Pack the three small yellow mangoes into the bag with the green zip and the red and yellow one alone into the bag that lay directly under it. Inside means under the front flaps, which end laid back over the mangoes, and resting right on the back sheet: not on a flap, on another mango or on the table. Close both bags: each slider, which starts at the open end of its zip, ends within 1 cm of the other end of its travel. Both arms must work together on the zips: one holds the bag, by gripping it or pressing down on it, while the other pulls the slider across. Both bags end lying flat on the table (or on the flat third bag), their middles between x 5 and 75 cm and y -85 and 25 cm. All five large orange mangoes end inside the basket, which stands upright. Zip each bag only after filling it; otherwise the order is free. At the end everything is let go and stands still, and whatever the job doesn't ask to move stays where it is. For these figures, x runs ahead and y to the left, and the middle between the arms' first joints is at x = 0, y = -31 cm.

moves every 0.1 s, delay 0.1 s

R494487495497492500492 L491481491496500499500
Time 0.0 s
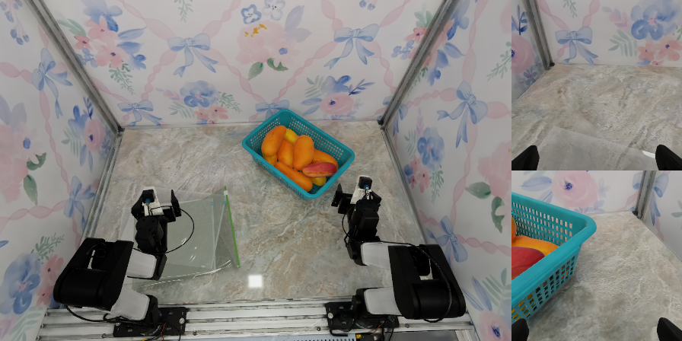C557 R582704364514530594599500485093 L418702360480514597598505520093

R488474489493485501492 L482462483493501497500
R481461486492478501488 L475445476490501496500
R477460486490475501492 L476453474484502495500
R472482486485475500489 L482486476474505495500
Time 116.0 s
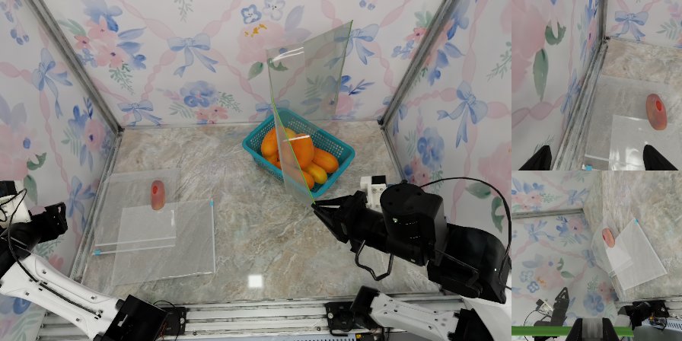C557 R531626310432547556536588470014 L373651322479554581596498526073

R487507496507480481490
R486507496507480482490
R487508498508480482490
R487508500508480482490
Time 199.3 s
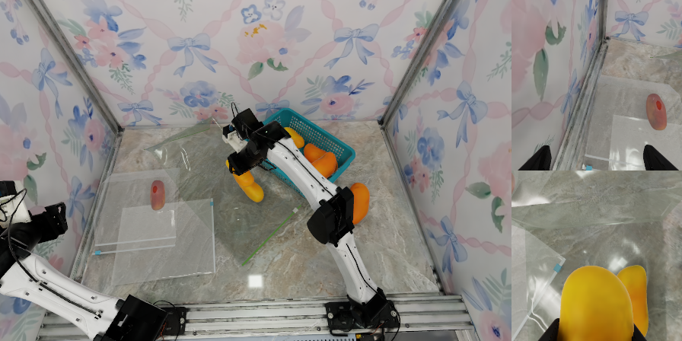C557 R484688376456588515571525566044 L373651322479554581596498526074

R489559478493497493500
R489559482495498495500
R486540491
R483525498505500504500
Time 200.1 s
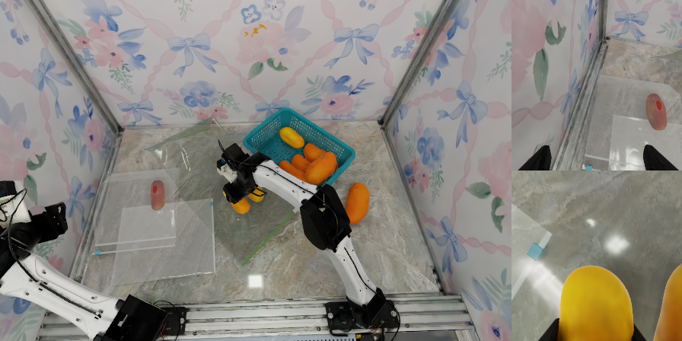C557 R480717366464593505571524567043 L373651322479554581596498526074

R495497502502500502519
R497498500501500501519
R499499498500500500512
R500500497
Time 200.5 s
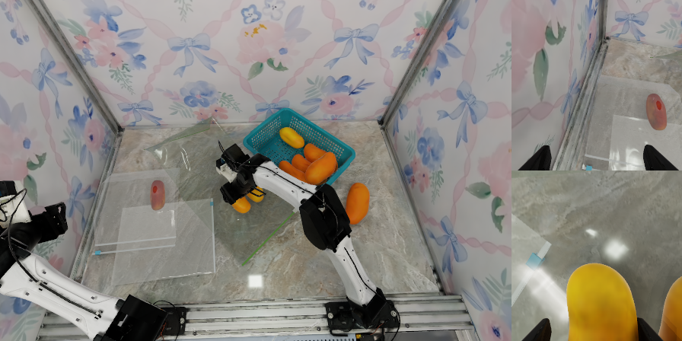C557 R479717368462592508570524567061 L373651322479554581596498526074

R500500496
R500499497
R504478495
R510457494
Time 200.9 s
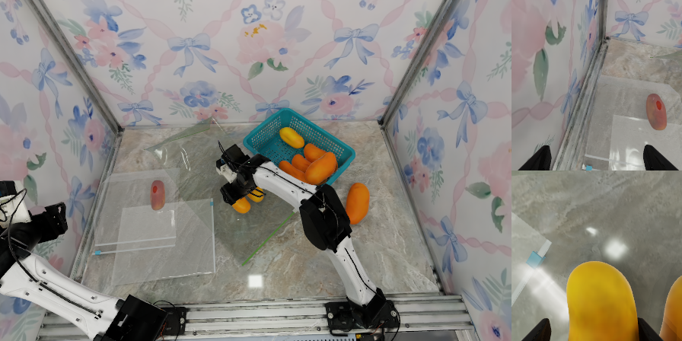C557 R479717367462592508570524567061 L373651322479554581596498526074

R513437494
R514425496
R520433501501500499500
R529449502499500496500
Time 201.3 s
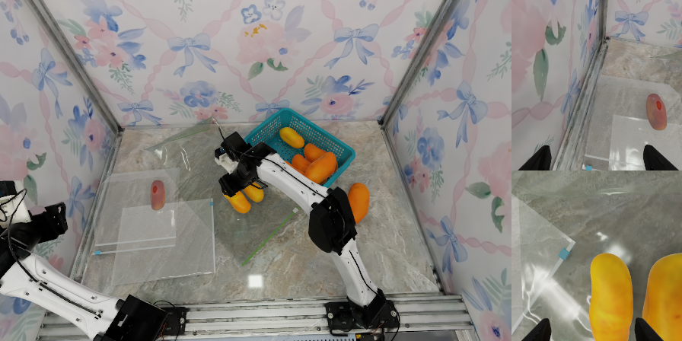C557 R480698366459590511569524568061 L373651322479554581596498526074

R539475510501500491500
R546494519504500487500
R544510521504500486500
R542509525507499486500
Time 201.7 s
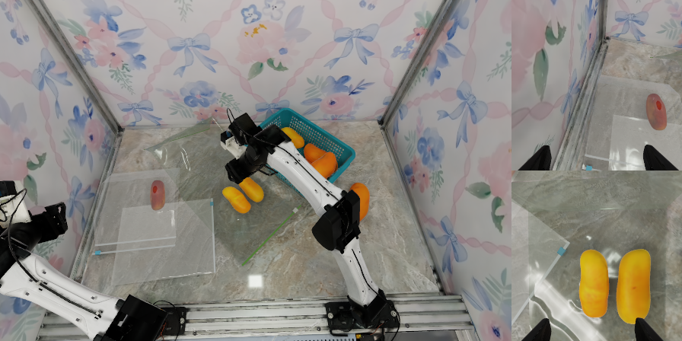C557 R488685370462591516571518568061 L373651322479554581596498526074

R540507529509499488500
R541505531511499488500
R541502535512499489500
R540498538514498490500
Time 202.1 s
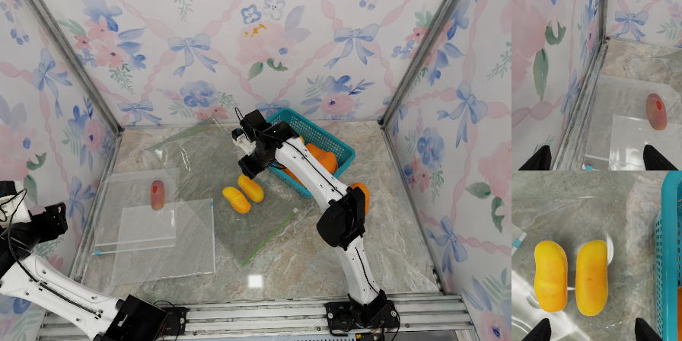C557 R500687379473593524572503569061 L373651322479554581596498526074

R539497539515498491500
R539498539515498490500
R539497540515498490500
R537496541515498490500
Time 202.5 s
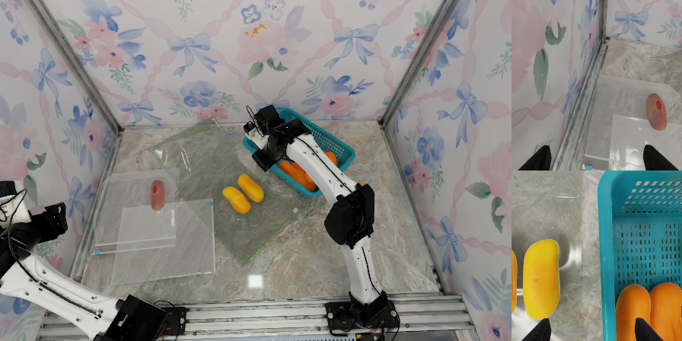C557 R510687387480592534571490569061 L373651322479554581596498526074

R538497540515498490500
R539497540515499490500
R539496539515499490500
R538496541516499490500
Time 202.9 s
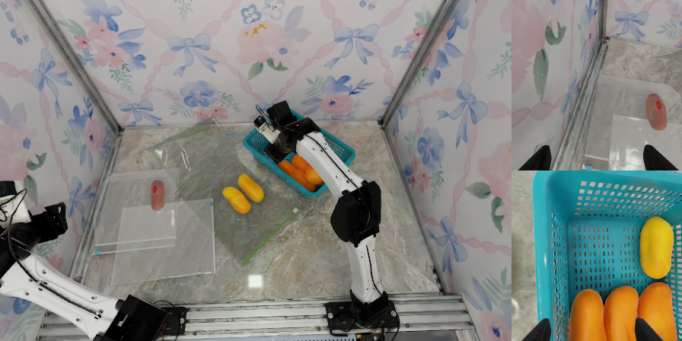C557 R520688397487589545569476568061 L373651322479554581596498526074

R537498539516499490500
R532499535515499491500
R525505529512499494500
R518507525509499497500
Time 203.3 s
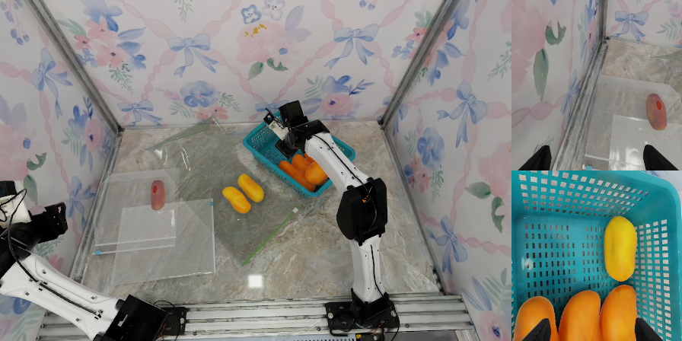C557 R530691406494584554566462565061 L373651322479554581596498526074

R514508520507499498500
R512507518505499499500
R510509515504500499500
R509509513
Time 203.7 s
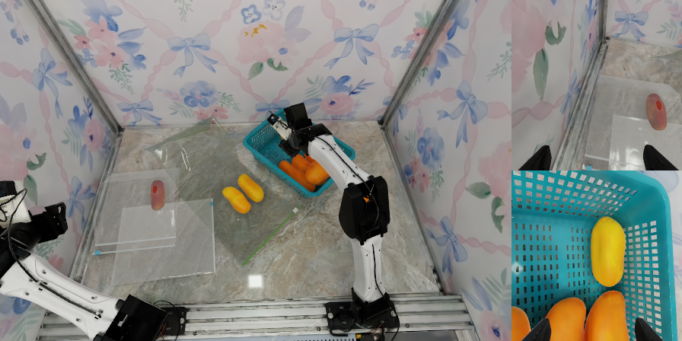C557 R533693410495581559565458564061 L373651322479554581596498526074

R508513511
R509514510
R510515510
R510516510
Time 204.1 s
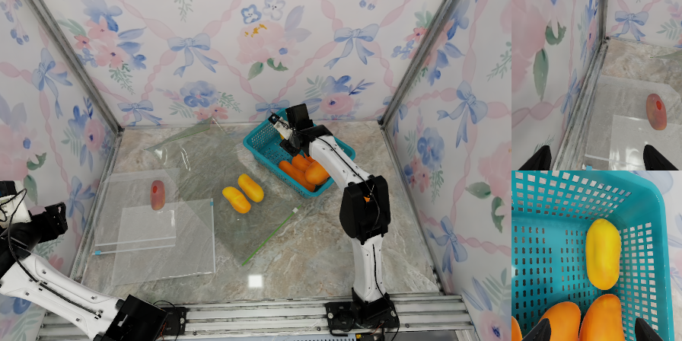C557 R534694411495580560565456563061 L373651322479554581596498526074

R508515509
R506514508
R505515507
R505515506
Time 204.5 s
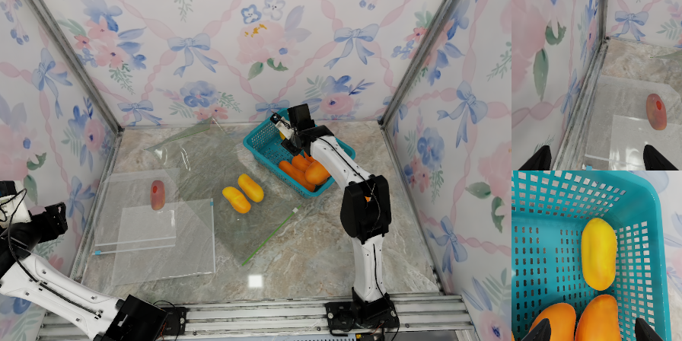C557 R535694412495579561565456562061 L373651322479554581596498526074

R505515506
R505516506
R504516505
R502515503
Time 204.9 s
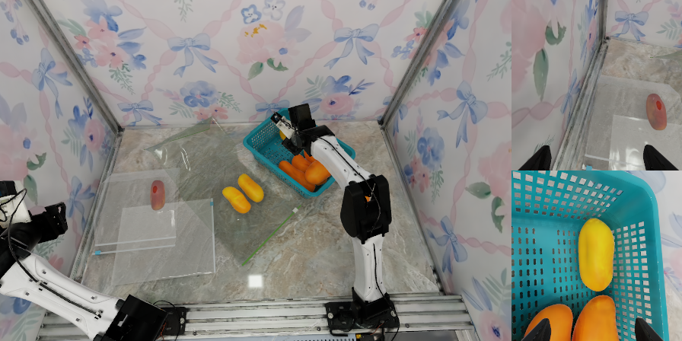C557 R536694413496578562565455561061 L373651322479554581596498526074

R500511501
R499504500
hold
hold
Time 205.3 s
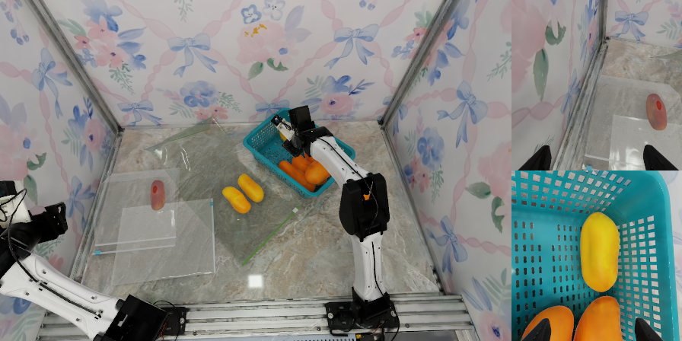C557 R536698414496580560565456562061 L373651322479554581596498526074

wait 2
R501507510499499503505
R503516520498498506505
R504523530497498508500
R505524533497498509500
R501521529498497508500
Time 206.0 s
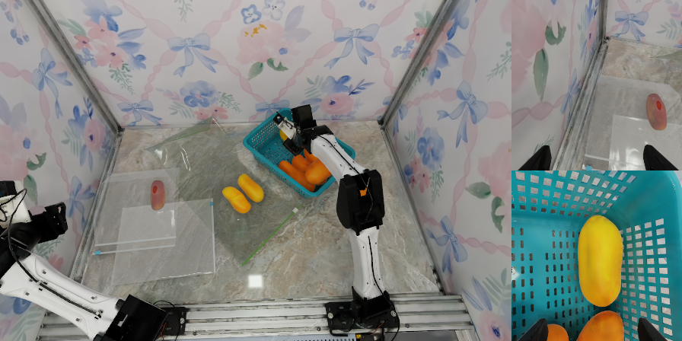C557 R538704420492581558566461564065 L373651322479554581596498526074

R497518524498496508500
R494517519498497505500
R493516515498497503500
R495512507
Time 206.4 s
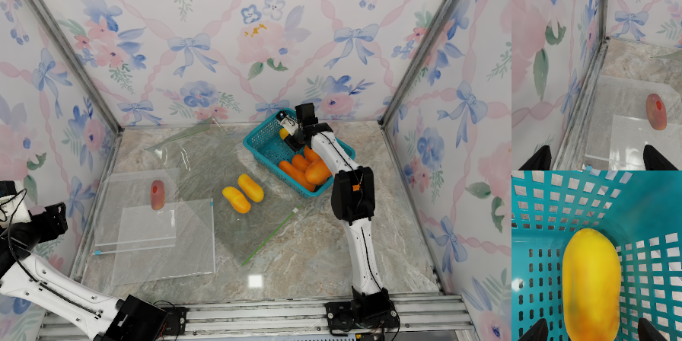C557 R538712429485580558568466565065 L373651322479554581596498526074

R496511505
R497508505
R497506507
R498507505
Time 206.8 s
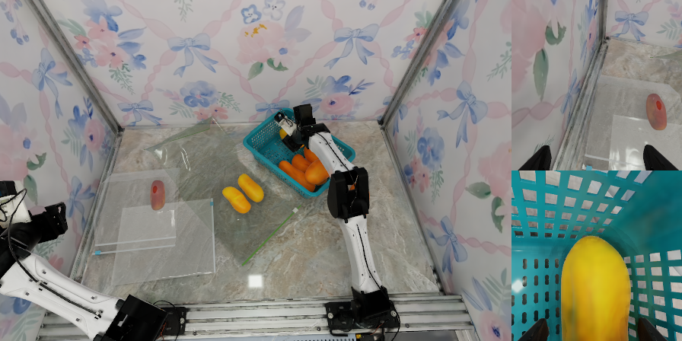C557 R537716433484581557567467566065 L373651322479554581596498526074

R499506502
R499505499
R498505497
R498507497
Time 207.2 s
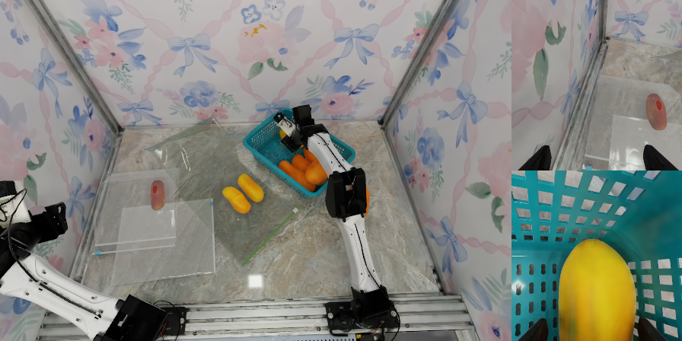C557 R537718433484581557567467566065 L373651322479554581596498526074

R498509497
R497505498
R497501499
R497499499
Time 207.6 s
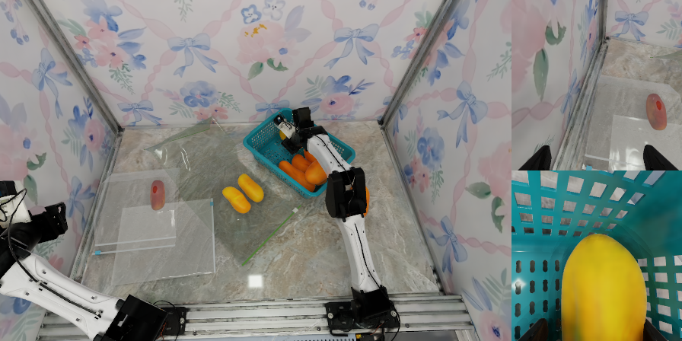C557 R537721433484582556567467567065 L373651322479554581596498526074

R497498498
R497499498
R497498498
R498497499
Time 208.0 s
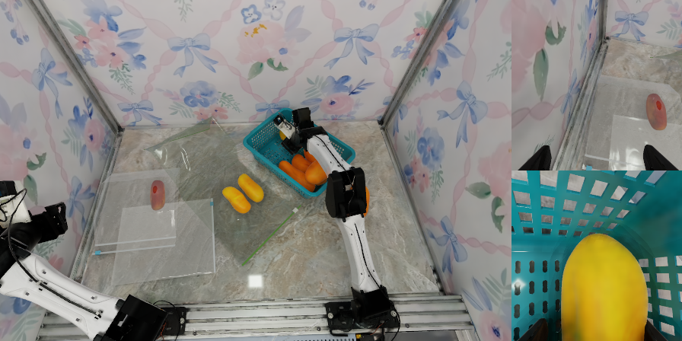C557 R537722433484582556567467567065 L373651322479554581596498526074

R499497499
R499497499
R499497499
R500497499
R500497499
R500497499
R500497499
R500497499
R500497499
R500497499
R500497500
R500497500
R500497500
R500497500
R500497500
R499497500
R500498500
hold
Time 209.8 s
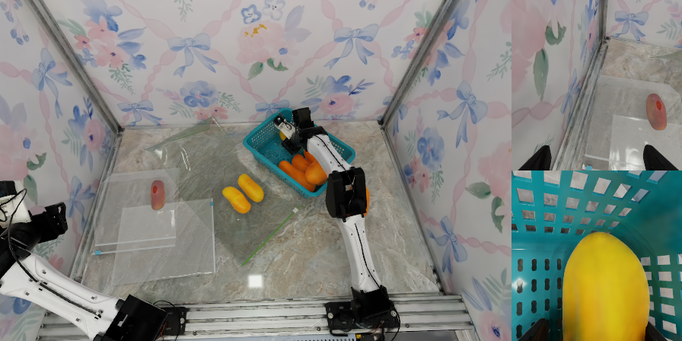C557 R537722432484582555567468567065 L373651322479554581596498526074

hold
hold
hold
R500499501501501500495
R500499501501501500495
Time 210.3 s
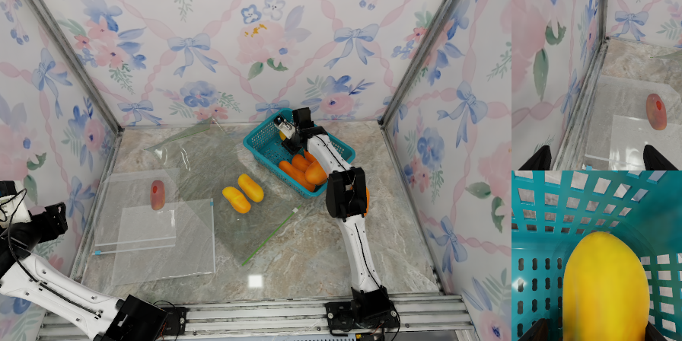C557 R537721432484582555567468567065 L373651322479554581596498526074

R500499502501501500492
R500499502501501500492
R500499502501500500492
R501500502501500500492
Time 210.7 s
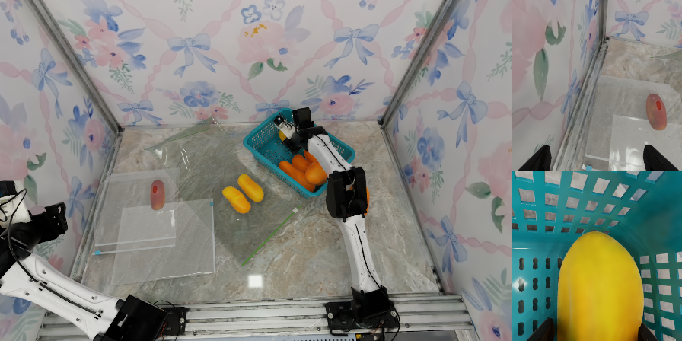C557 R537721432484582555567468567055 L373651322479554581596498526074

R501500502501500500492
R501500501500500500492
R500501500500500500492
R500501500500500500492
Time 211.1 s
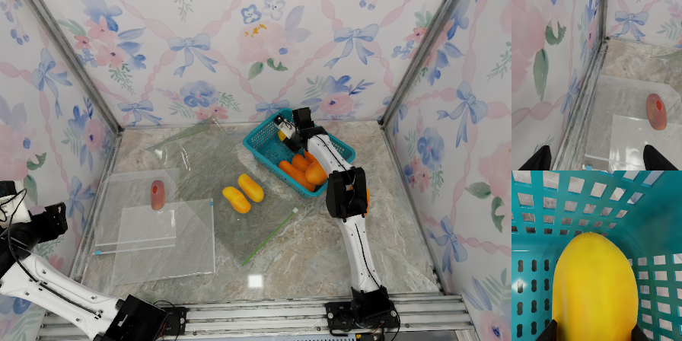C557 R537721433484581556568468566047 L373651322479554581596498526074

R500501500500500500495
R500501500500500500495
R500486499501499501506
R499472498502499502500
